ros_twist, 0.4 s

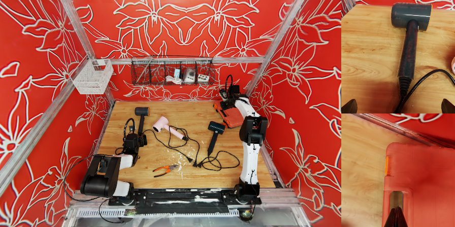R 593 -336 104, 54 2 -84, 29 -94 16, 0. L 349 303 73, 86 12 -49, 14 -99 0, 96. Camera -137 68 877, 65 0 -76, -1 -100 -1

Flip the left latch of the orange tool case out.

right_twist: {linear: {x: 0.068, y: 0.010, z: -0.008}, angular: {x: -0.05, y: -0.19, z: 0.04}}
right_gripper: {position: 0.000}
left_twist: {linear: {x: 0.000, y: 0.000, z: 0.000}, angular: {x: 0.00, y: 0.00, z: 0.00}}
left_gripper: {position: 0.096}
